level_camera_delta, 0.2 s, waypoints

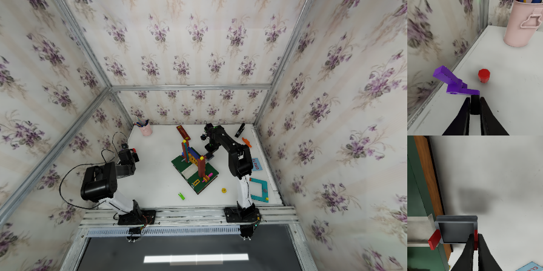R 60 800 522, -4 100 6, 75 0 66, 4. L -537 818 505, -45 51 74, 88 10 47, 13. Camera 883, 0 76 65, 100 0 0

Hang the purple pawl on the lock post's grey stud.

R498499497500499499496 L541496492497504503487
